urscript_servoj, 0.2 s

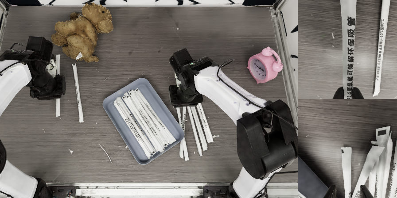R joints 26 110 76 -56 -6 20, 307 -140 43, -5 9 -100, 10 -99 -9, 27. L joints -3 105 75 -58 -1 -10, 327 284 66, -1 1 -100, 12 -99 -1, 8. Camera 52 -29 843, 32 0 -95, 0 -100 0
servoj([0.4539, 1.9231, 1.3282, -0.9698, -0.1022, 0.3464]) # right
rq_move(172) # right
servoj([-0.0495, 1.8279, 1.3092, -1.0180, -0.0191, -0.1818]) # left
rq_move(232) # left

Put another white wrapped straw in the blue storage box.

servoj([0.5000, 1.9979, 1.3890, -0.9679, -0.0164, 0.3906]) # right
rq_move(173) # right
rq_move(236) # left
